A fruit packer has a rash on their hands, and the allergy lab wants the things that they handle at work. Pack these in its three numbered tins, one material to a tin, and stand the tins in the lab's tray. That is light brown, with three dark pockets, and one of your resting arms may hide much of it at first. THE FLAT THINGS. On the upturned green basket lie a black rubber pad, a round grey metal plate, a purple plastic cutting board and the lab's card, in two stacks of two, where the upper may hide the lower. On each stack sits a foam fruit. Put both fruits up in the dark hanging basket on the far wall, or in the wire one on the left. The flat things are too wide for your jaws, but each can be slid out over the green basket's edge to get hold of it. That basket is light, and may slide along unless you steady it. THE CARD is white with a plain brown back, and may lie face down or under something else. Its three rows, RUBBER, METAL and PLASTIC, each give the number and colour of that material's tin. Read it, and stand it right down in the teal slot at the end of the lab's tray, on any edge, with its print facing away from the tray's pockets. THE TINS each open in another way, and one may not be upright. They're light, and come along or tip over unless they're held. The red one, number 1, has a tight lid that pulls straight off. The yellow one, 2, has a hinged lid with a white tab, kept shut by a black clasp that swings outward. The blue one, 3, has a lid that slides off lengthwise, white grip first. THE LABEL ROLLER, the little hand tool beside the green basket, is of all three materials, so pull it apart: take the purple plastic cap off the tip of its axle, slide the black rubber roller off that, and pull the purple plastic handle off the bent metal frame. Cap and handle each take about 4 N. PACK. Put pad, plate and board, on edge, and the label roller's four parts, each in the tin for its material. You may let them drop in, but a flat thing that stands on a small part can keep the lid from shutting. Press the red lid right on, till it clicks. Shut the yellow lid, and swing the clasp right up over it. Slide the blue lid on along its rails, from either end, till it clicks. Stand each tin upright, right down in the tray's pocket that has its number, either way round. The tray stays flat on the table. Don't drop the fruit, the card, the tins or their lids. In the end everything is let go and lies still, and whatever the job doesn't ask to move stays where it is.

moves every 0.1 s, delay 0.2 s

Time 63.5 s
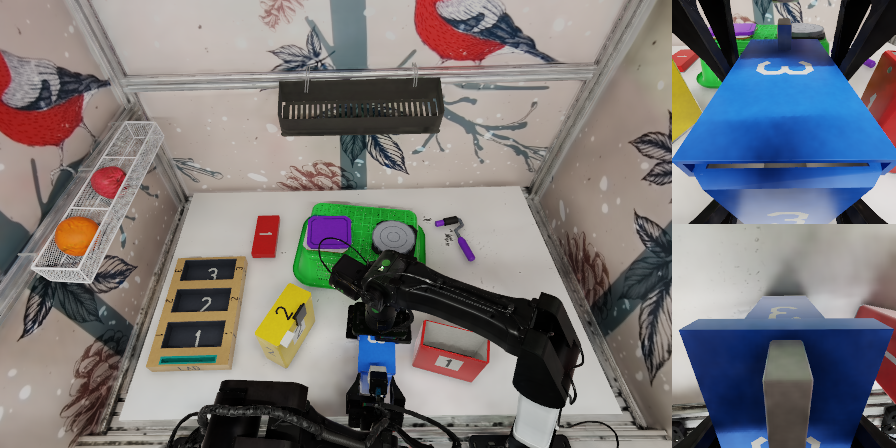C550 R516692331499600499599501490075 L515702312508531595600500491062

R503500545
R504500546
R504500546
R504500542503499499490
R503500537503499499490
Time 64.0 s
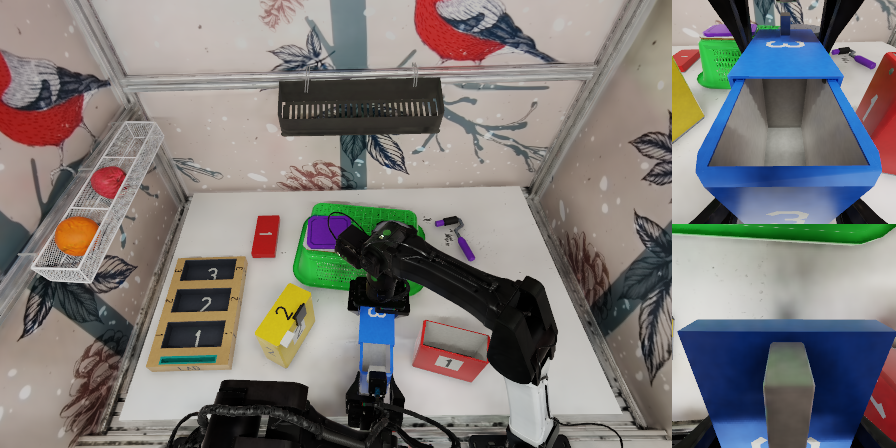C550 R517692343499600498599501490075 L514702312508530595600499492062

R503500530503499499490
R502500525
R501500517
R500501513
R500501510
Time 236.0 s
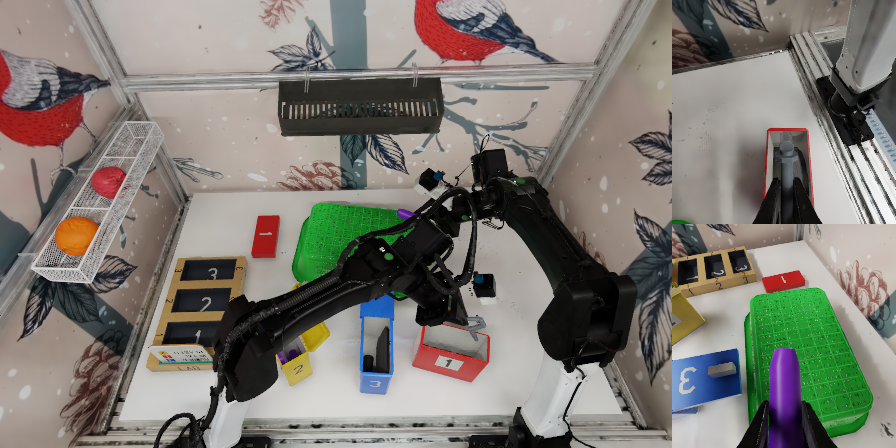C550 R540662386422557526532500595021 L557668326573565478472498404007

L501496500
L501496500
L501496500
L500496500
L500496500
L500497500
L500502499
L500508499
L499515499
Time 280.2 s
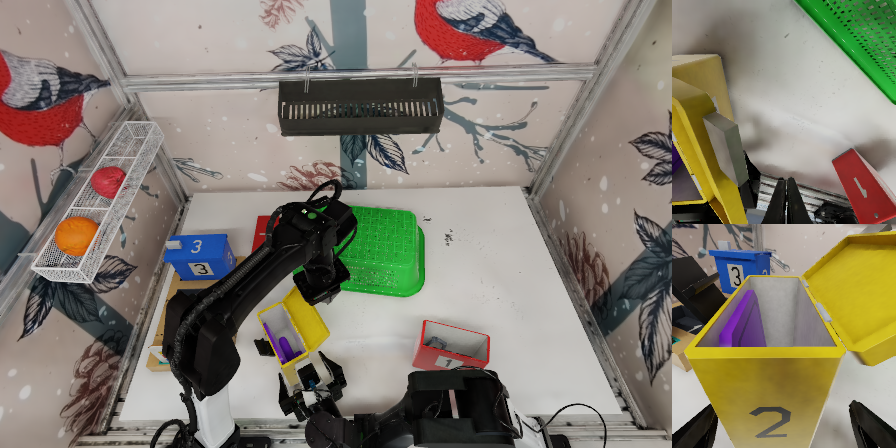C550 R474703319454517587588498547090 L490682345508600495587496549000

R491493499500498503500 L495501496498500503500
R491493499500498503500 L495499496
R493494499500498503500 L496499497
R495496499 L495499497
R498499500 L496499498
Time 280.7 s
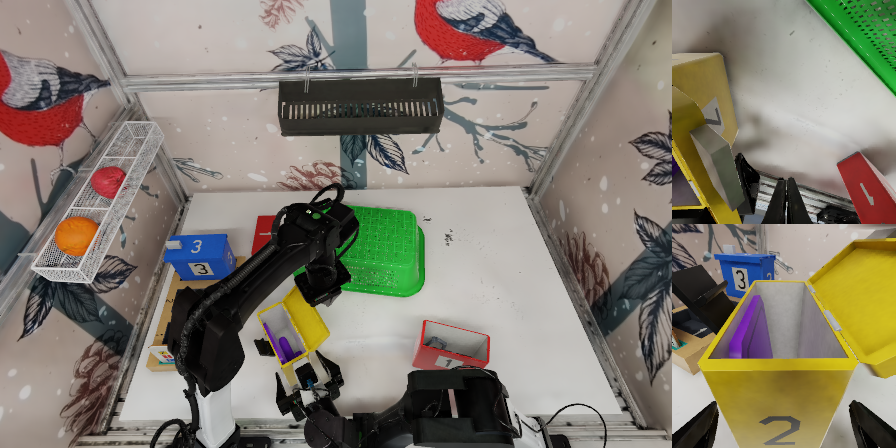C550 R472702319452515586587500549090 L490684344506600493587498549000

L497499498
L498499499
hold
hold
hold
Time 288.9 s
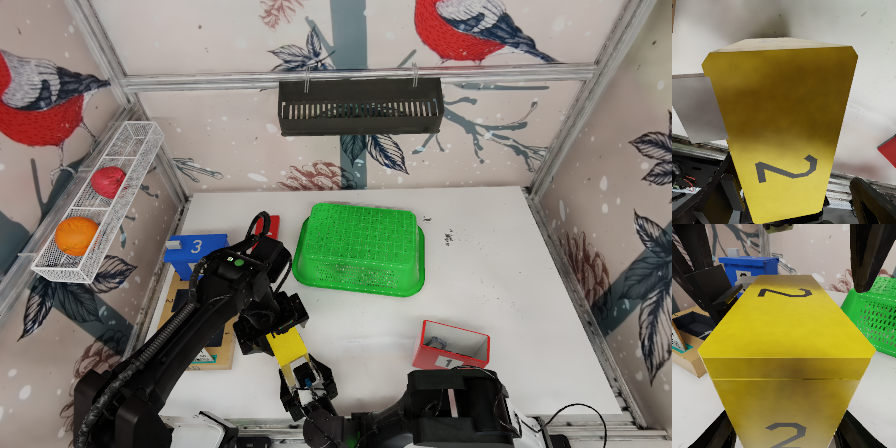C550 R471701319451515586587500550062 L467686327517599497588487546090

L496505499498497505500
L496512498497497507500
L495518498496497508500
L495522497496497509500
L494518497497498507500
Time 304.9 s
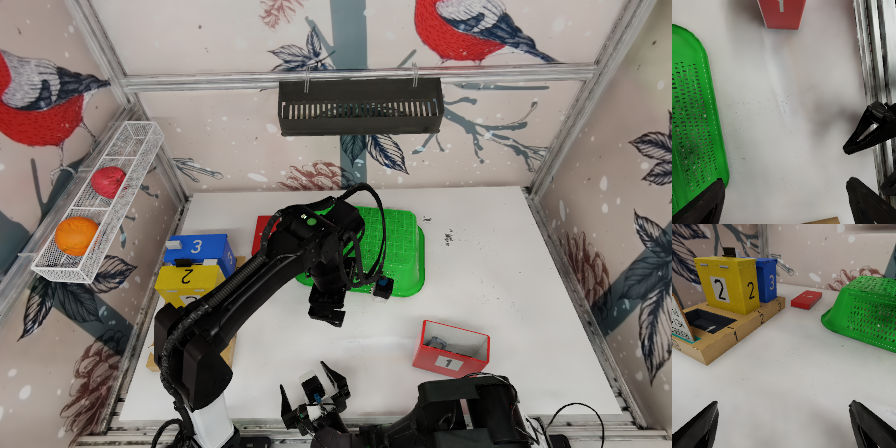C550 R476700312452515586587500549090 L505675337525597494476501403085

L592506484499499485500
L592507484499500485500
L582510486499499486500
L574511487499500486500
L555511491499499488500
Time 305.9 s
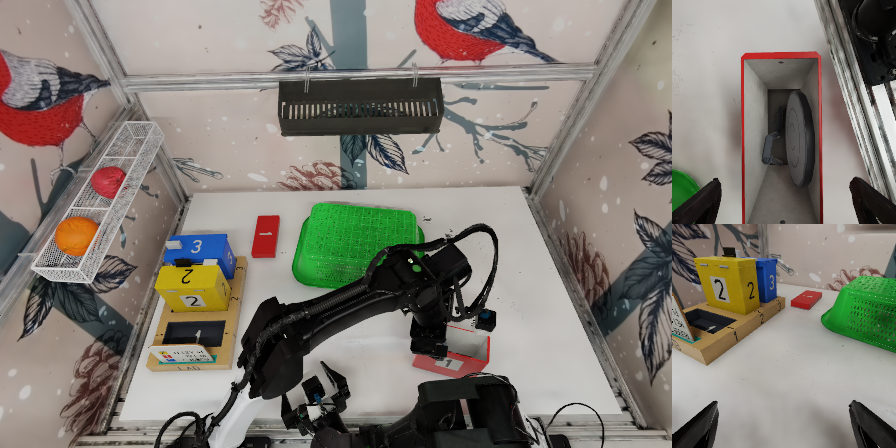C550 R476700312452515586587500549090 L551687326542590490472502404090

L511495498500500495500
L510495498500500495500
L509496498500500496500
L506498498
L503499498
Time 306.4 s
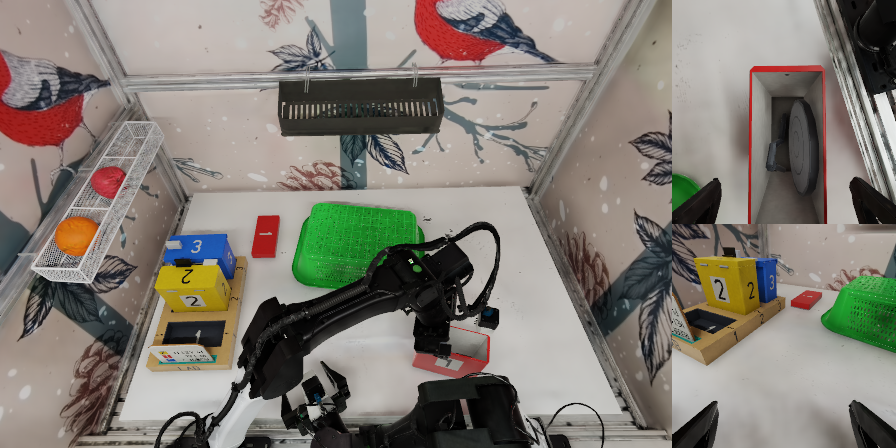C550 R476700312452515586587500549090 L553686326545589490472503404090

hold
hold
hold
L498501500
L498501500
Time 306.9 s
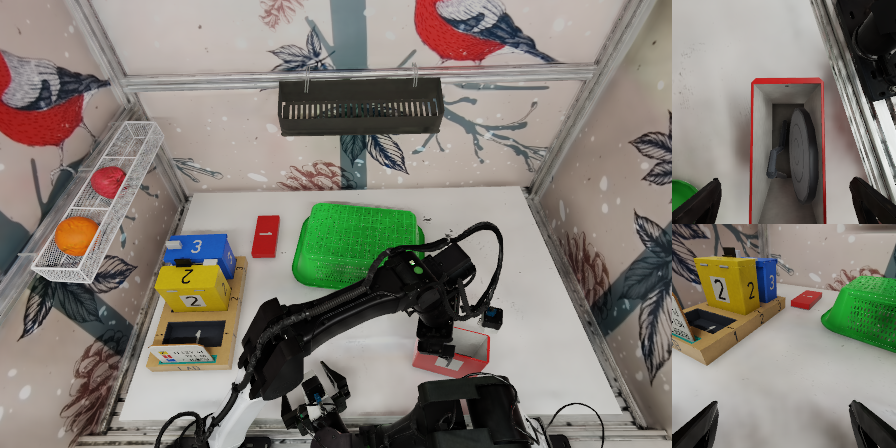C550 R476700312452515586587500549090 L554686326547588490472504404090

hold
L498501500
L498501500
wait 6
L503507500500500502500
L507515499499500504500
L511522498498500505500
L513528497498500507500
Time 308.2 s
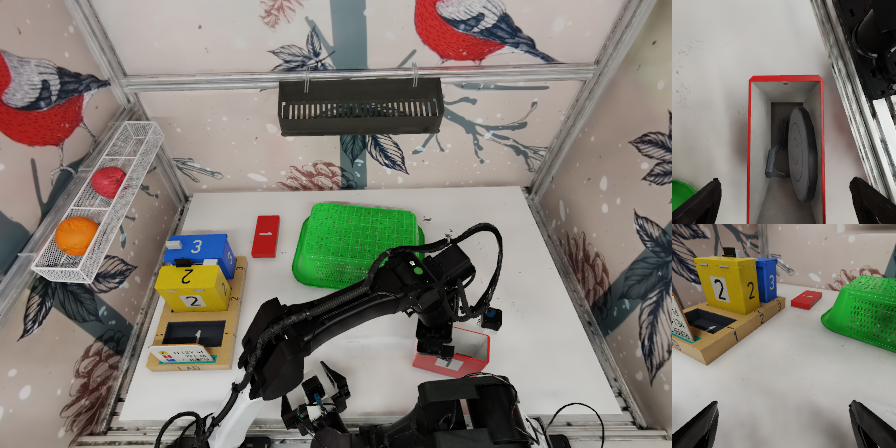C550 R476700312452515586587500549090 L554687326546588489472503404090

L508521497498500506500
L504511499499499504500
L501502501
L501499502
L501500502
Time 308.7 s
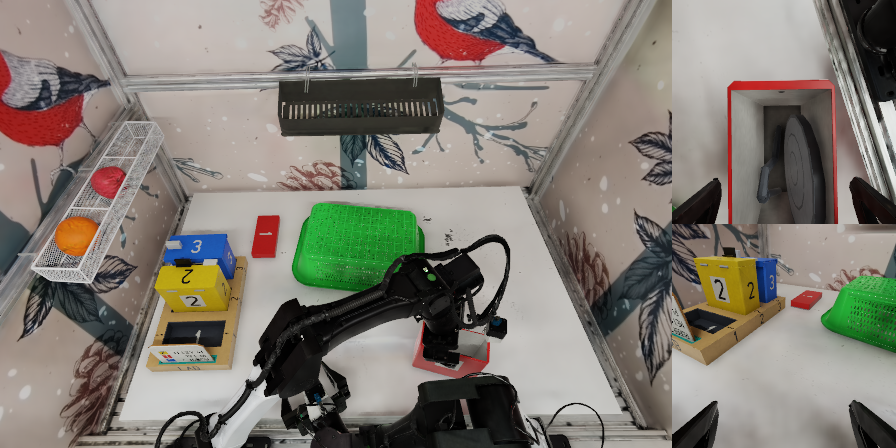C550 R476700312452515586587500549090 L557694324541590486471499404090

L501500502
L501501502
L500503501
L499505500
L499505499
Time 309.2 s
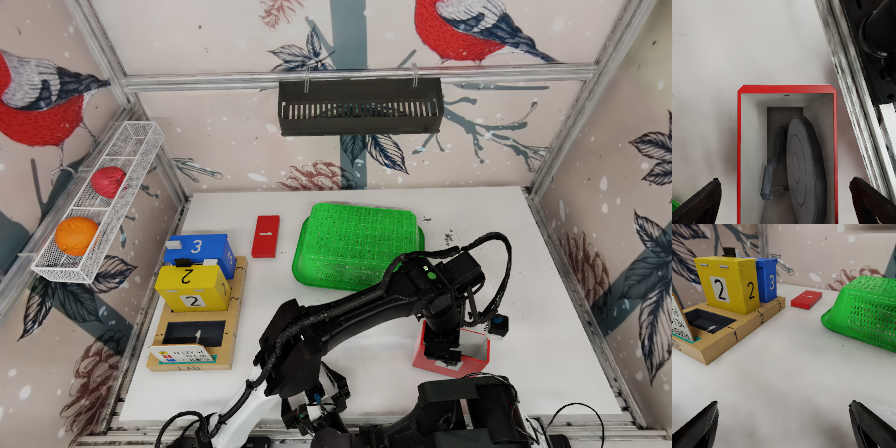C550 R476700312452515586587500549090 L558692325542590488472500404090

L500503499
hold
hold
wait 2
L500500500500500500460
L500500500500500500460
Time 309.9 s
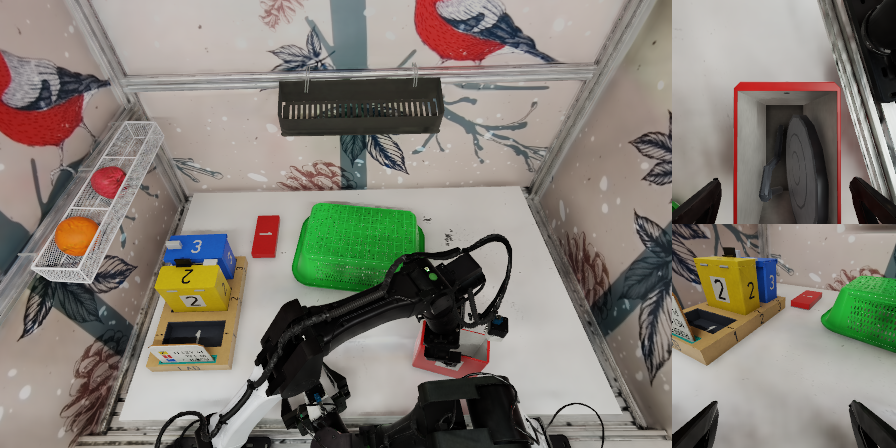C550 R476700312452515586587500549090 L557693325541590488472499404090

L500500500500500500460
L500500500500500500460
L500500500500500500460
L500500500500500500460
hold
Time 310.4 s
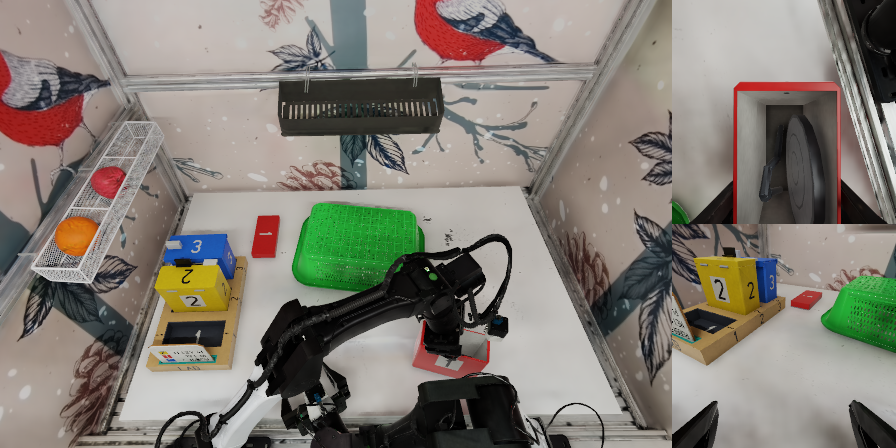C550 R476700312452515586587500549090 L557693325541590488472499404062

hold
L500491500502500497490
L500482500503500494490
L490476503500494495490
L481471506497489496490
L460459512492475499490
L443447517487463500490
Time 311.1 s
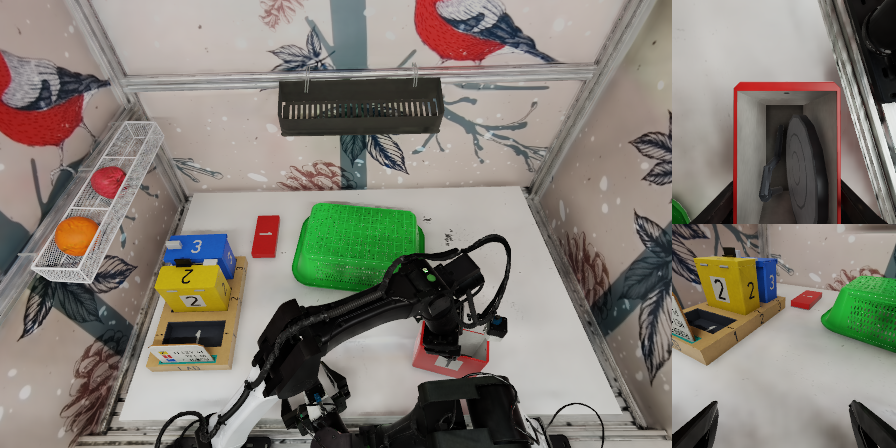C550 R476700312452515586587500549090 L556693324541590488475499403062

L427435523486451500490
L423425526488444498490
L422425523491440495490
L422431519492438494490
L418443516493436494490
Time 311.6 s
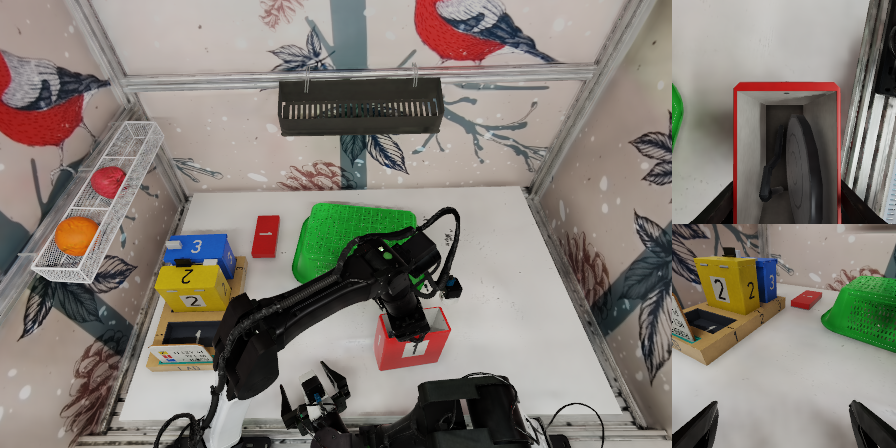C550 R476700312452515586587500549090 L530680333538593497532484407062

L416452516493435494490
L414458514496434494490
L412460513499434493490
L411461508503435492490
L410461504506436492490
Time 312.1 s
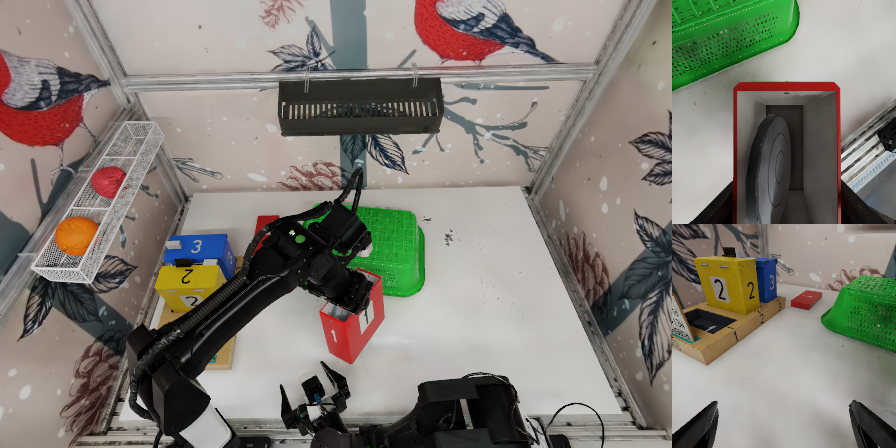C550 R476700312452515586587500549090 L496666339532593518589478460062

L409462498509437492490
L409464495511438492490
L409467488513439493490
L408469484514439495490
L409472478515439498490
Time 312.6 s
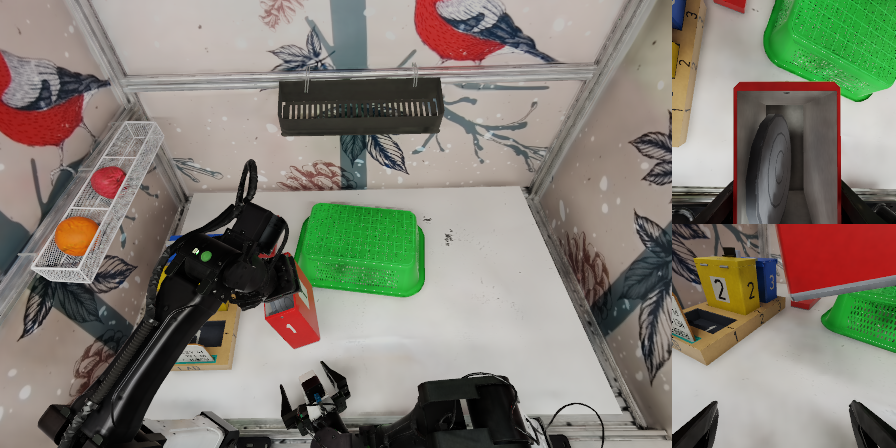C550 R476700312452515586587500549090 L462655338513590541590472534062

L409475475516438500490
L414482476513439503490
L418487478511441506490
L431498491505449509490
L440505501500456510490
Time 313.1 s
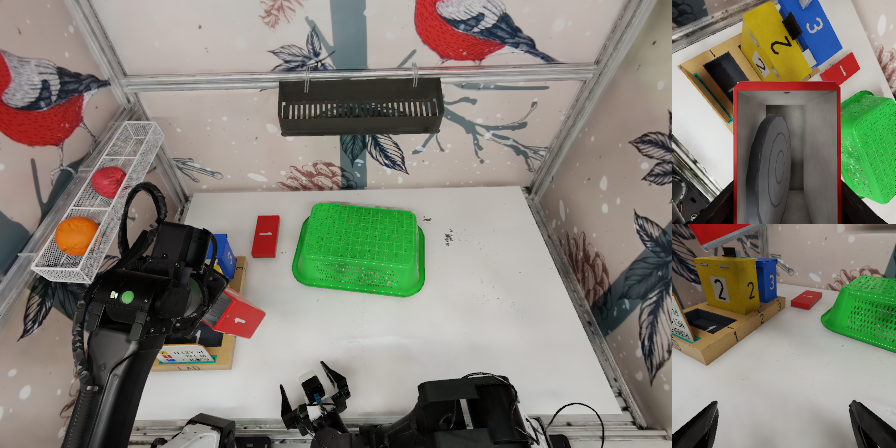C550 R476700312452515586587500549090 L429649329477586545543467584062

L453515513495467510490
L461519518493474510490
L470521519493482509490
L474516517496487509490
L477515512498490509490
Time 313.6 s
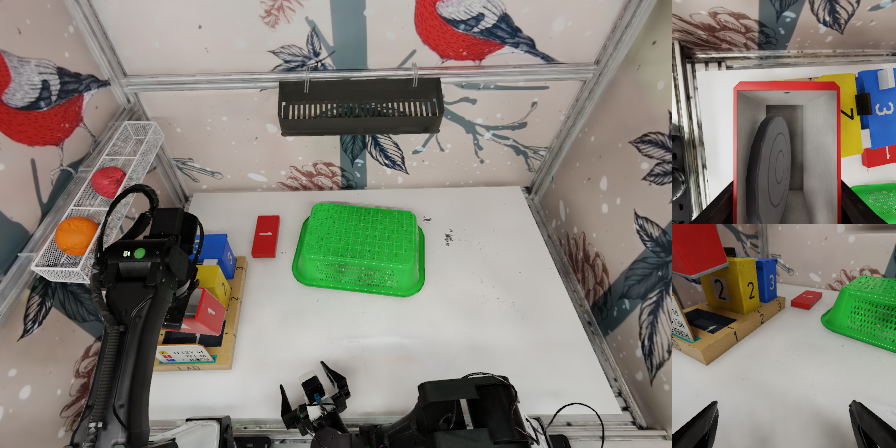C550 R476700312452515586587500549090 L414660334457589517507485599062

L480517507500493508490
L483520502501495508490
L485521500503496508490
L486519500504497508490
L487516501506497508490
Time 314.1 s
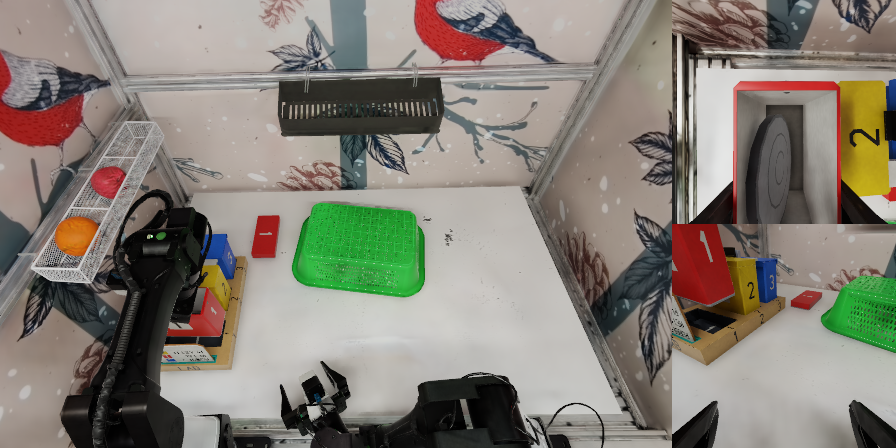C550 R476700312452515586587500549090 L412673337456589507501493600062

L487507501507497508490
L487501501508498508490
L487492500508498508490
L487487499507498508490
L487485498506498508490
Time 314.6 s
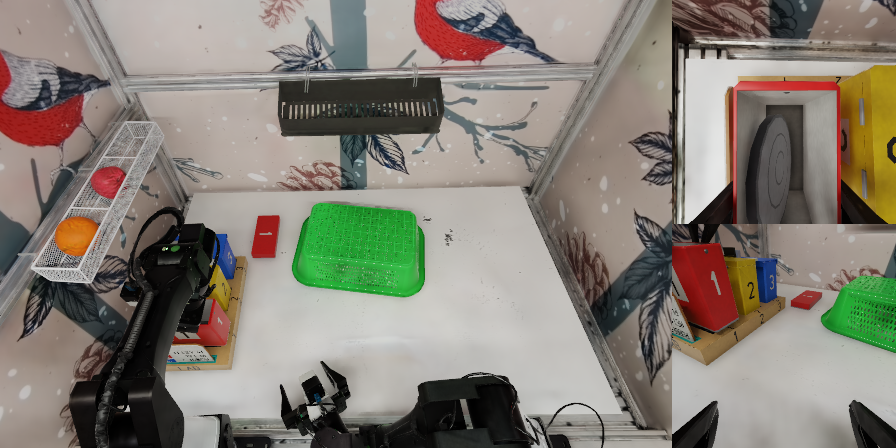C550 R476700312452515586587500549090 L412683338456589507501493600062

L487485497505498508490
L487485496505498508490
L487485495505498508490
L488487495504498507490
L491491497502498506490
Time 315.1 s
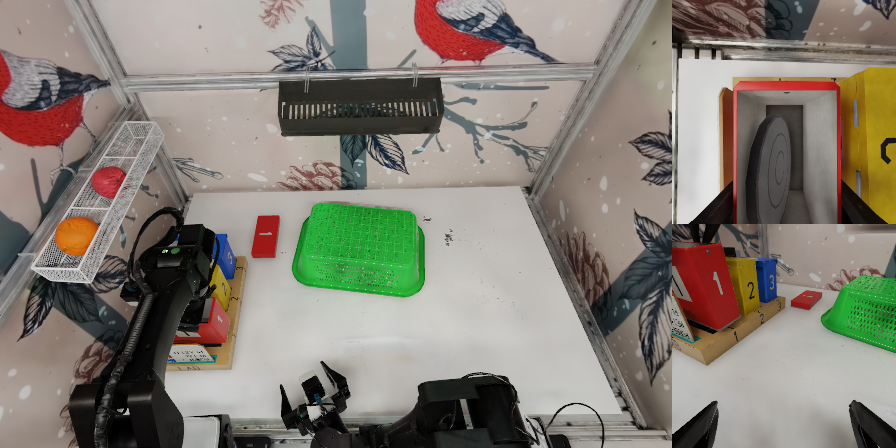C550 R476700312452515586587500549090 L411681339455589509500490599062

L494497499500499504490
L498500499
hold
hold
hold
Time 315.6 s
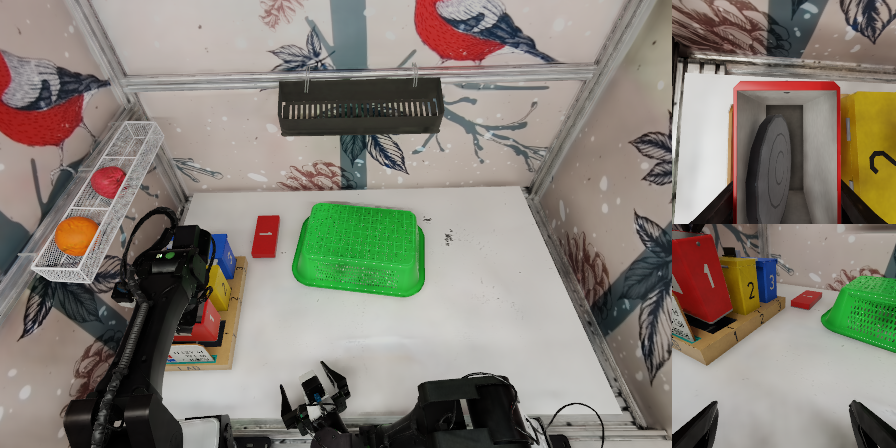C550 R476700312452515586587500549090 L408678337449585511499487599062

hold
L501505501
L501509501
L501508501
L501504503
L501502504
L501504504
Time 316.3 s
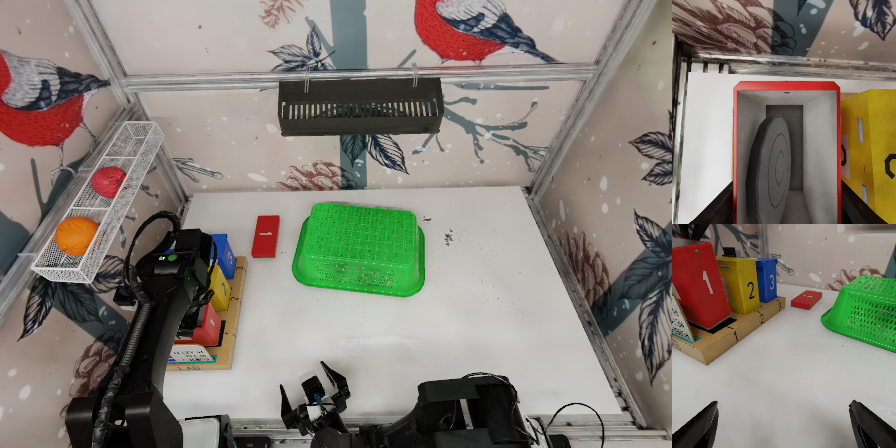C550 R476700312452515586587500549090 L408681336449586509499489599062

L500506502
L500507501
L501506500
L501504500
L502503498
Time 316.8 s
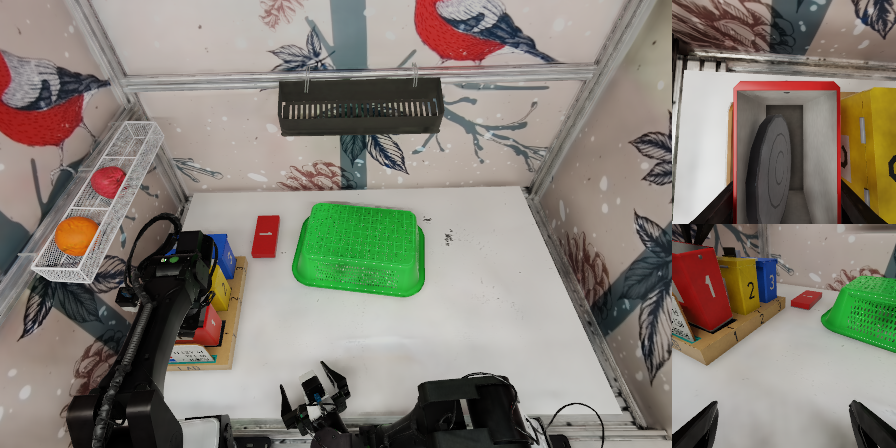C550 R476700312452515586587500549090 L408683337449586510499488599062

L502502497
L503501496
L503500496
L505500496
L506501497
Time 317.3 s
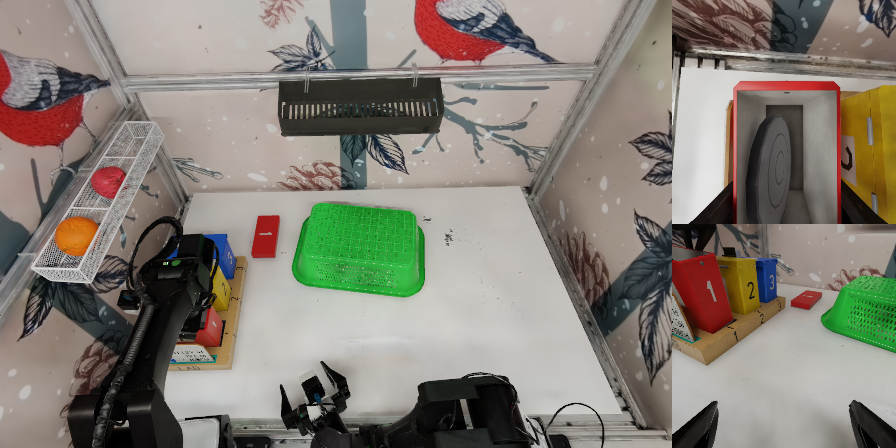C550 R476700312452515586587500549090 L409684336449586510498487599062

L506502498
L505502499
L502504500498500498490
L500506502497500497490
L499508503496500496490
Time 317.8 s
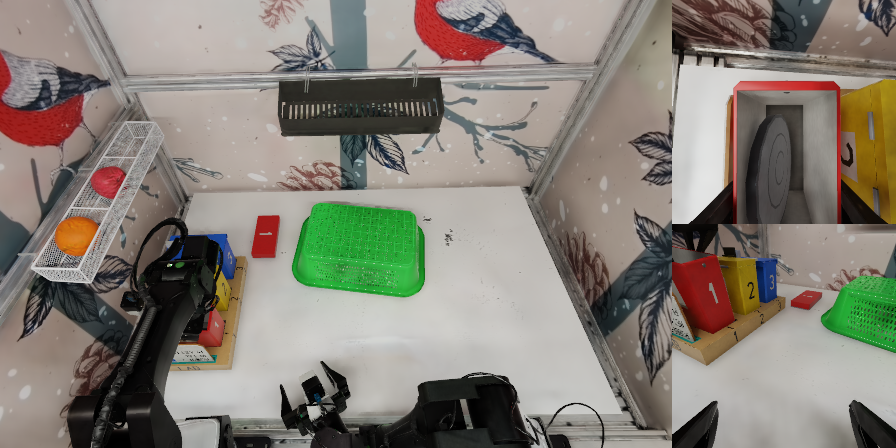C550 R476700312452515586587500549090 L410685336449585511499486599062

L498510505495501495490
L498509506495501494490
L498509506495501494490
L499505504496501495490
L500502502497501496490
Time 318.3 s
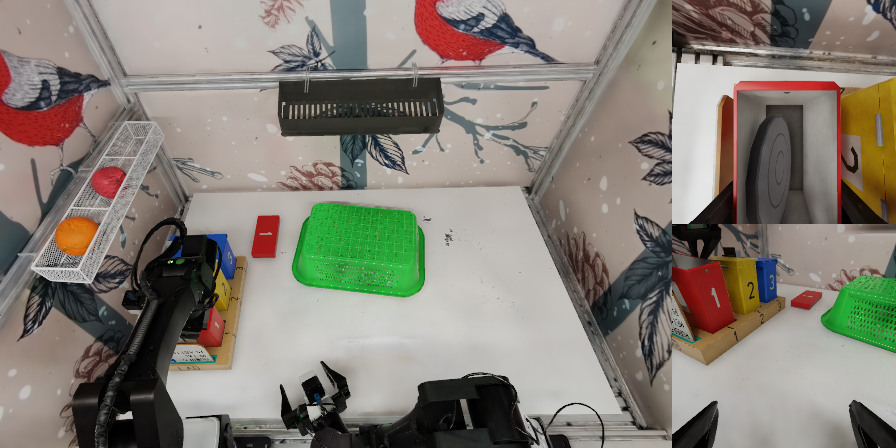C550 R476700312452515586587500549090 L409688338451587507498491600062

L501499501498500497490
L501499501498500497490
L501499501499500497490
L501498501
L501498501
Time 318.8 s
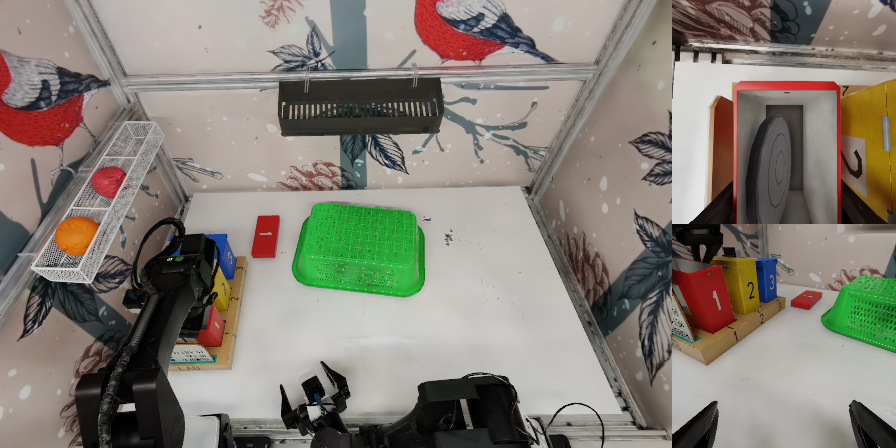C550 R476700312452515586587500549090 L408689338452587506498492600062

L502499501
L502499500
L502500500
hold
hold
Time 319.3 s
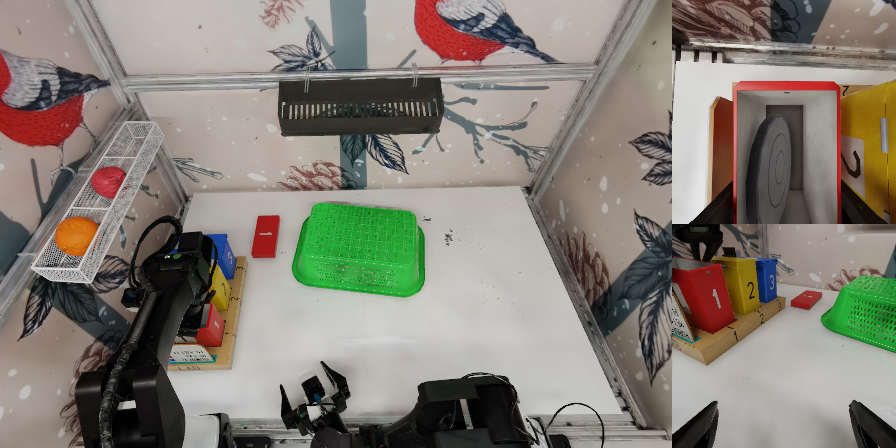C550 R476700312452515586587500549090 L408689338453588505498493600062

hold
L500504502498500498490
L497507504496501497490
L496510506495501496490
L495512506495501496490
L497508504496501497490
L498505503
L499501502499501500514
L499501501500501500513
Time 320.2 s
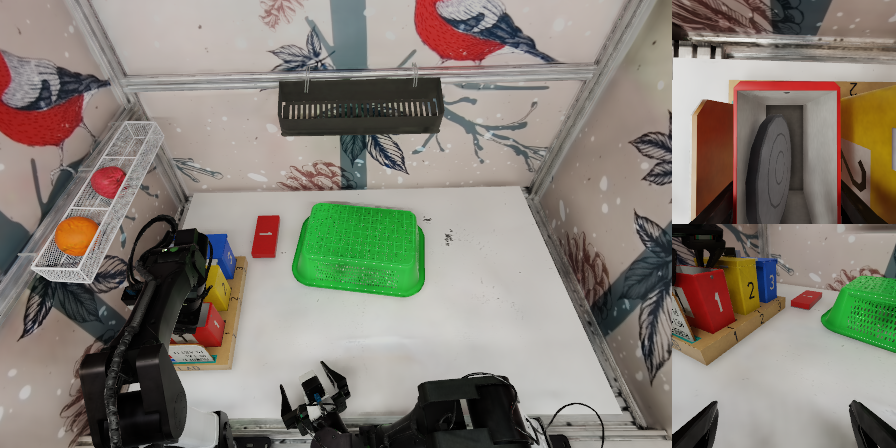C550 R476700312452515586587500549090 L407692340458591500497499600062

L499501501500501500512
L500504498
L500505498
L500505498
L505495498
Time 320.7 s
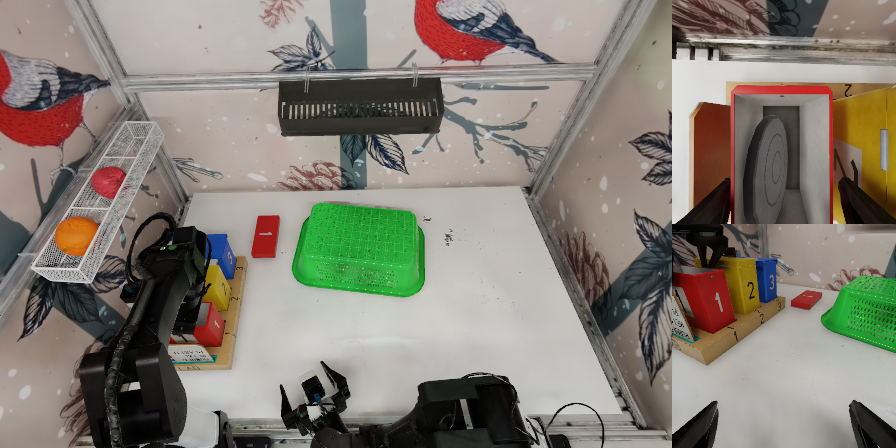C550 R476700312452515586587500549090 L406691341457590501498498600073

L510484497
L516471498498501502500
L519460500499502503500
L520454513497511512500
L519453523494518520500
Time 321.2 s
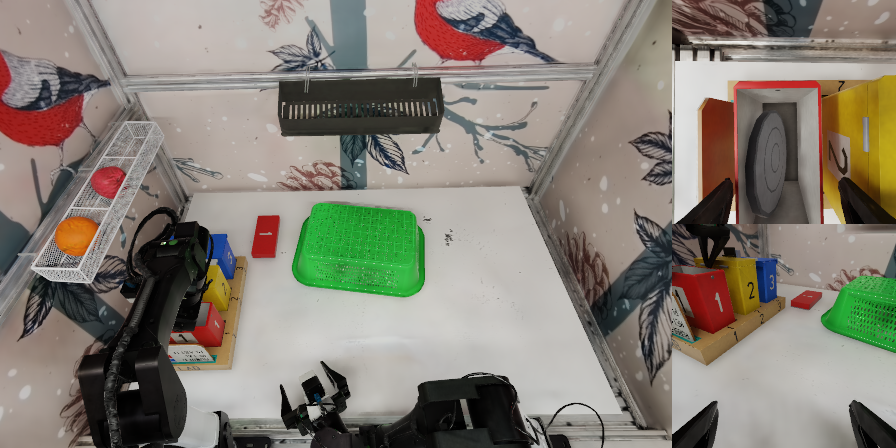C550 R476700312452515586587500549090 L409686342457590502500498600073

L523462543490526524500
L525471556488530526500
L528485565486533523507
L530494568486534520507
L532504569485534516506
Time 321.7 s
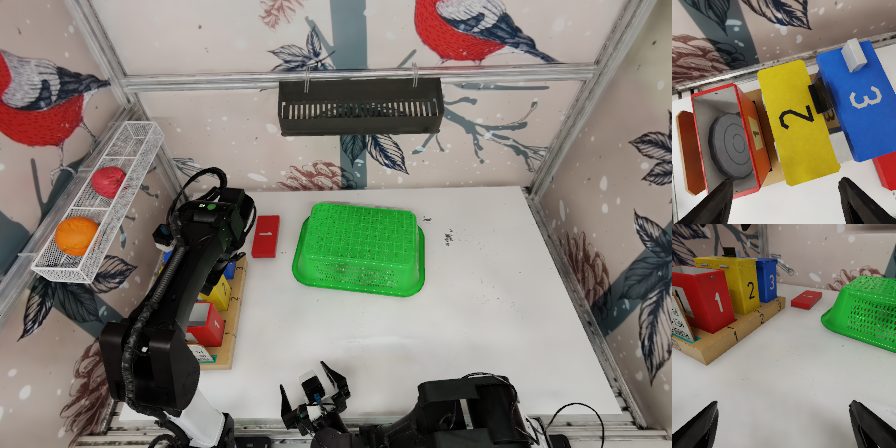C550 R476700312452515586587500549090 L423670363440578517534506594076

L534512572486534512500
L535522574487535507505
L536530574487535504500
L534540572487537499505
L535548572487539494500
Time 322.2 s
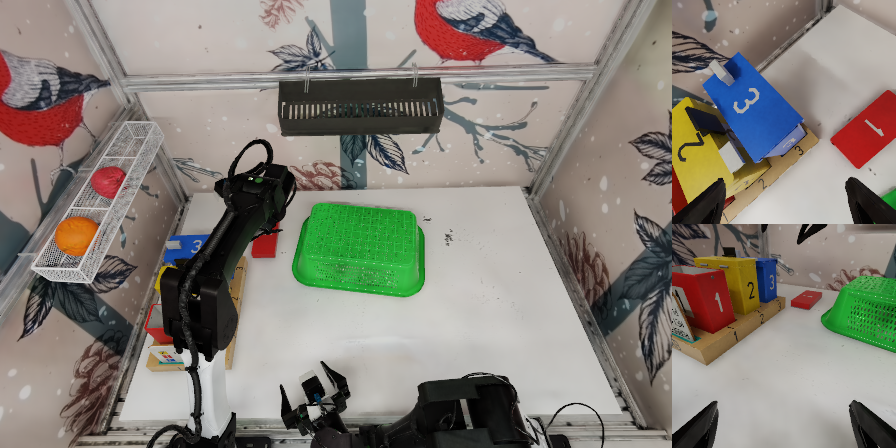C550 R476700312452515586587500549090 L435676391440574529567527569085

L528558567488542487500
L521564565490544481500
L506563552494541475500
L501560543498539472500
L505548529502531475500
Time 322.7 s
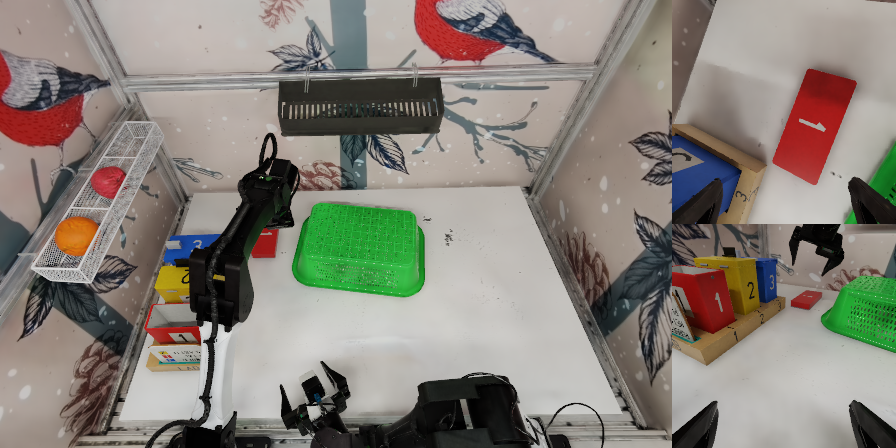C550 R476700312452515586587500549090 L441699413467587536593524527088

L513539521504525479500
L520525516505518486500
L523514514505512490500
L519508511504508493500
L514508508503505495500
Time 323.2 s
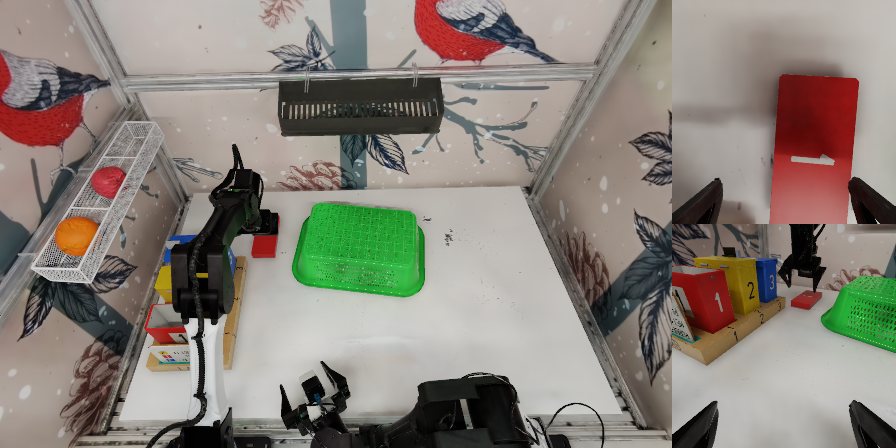C550 R476700312452515586587500549090 L436711417493592539600505505088

L512509506501504496500
L511509504501503497500
L509509503500502498500
L507506502
L505503501
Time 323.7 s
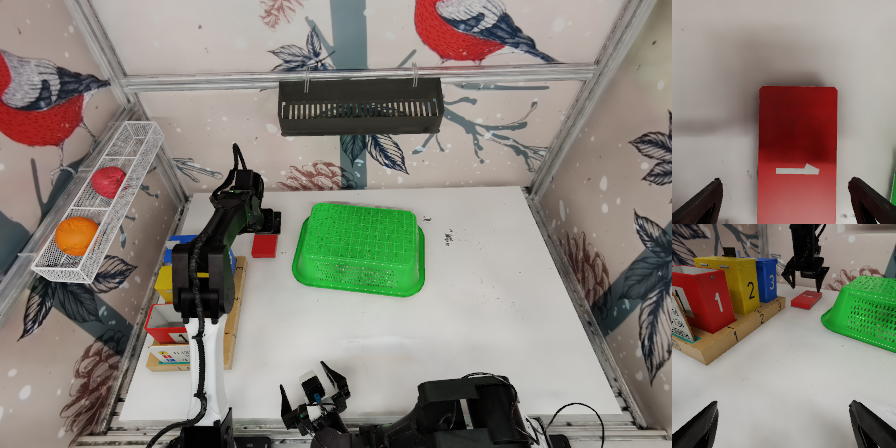C550 R476700312452515586587500549090 L439712419499591542600501501088

hold
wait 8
L499507500
L499515501
L500523501
L500529500
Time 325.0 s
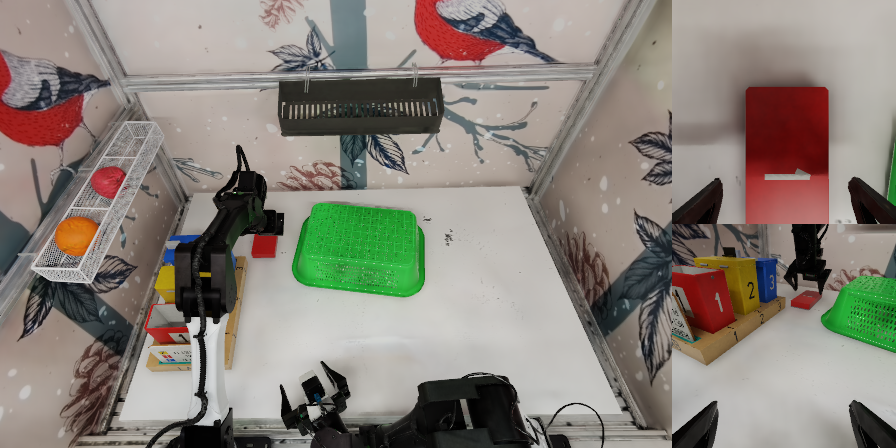C550 R476700312452515586587500549090 L441713420500591542600500499088

L500523499
L500513500
L500504501
L500501502
hold
